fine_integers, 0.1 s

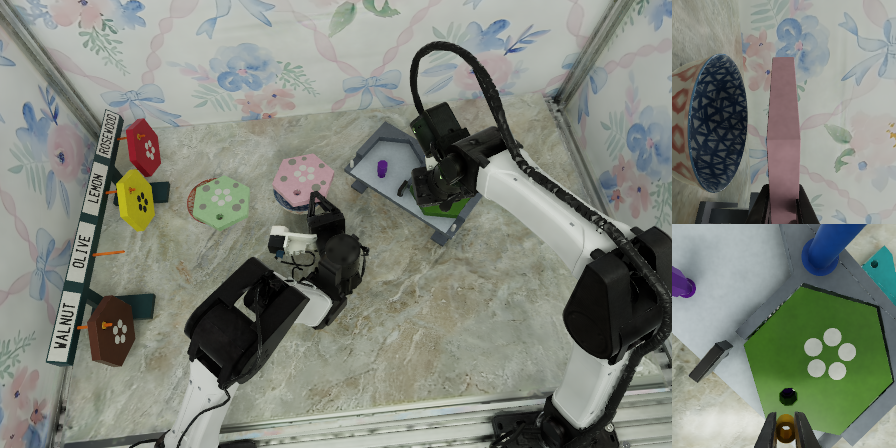R 427 -161 140, 36 -4 -93, 4 -100 6, 12. L 452 66 111, 97 22 -4, 4 0 100, 15. Camera 3 52 853, 47 -2 -88, -9 -100 -2
42705,-16141,13975,30370,723,5676,1221,45151,6634,11135,11263,14003,13543,1496

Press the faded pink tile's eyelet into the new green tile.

42704,-16142,14025,30373,706,5694,0,45176,6628,10839,11422,14004,13538,0
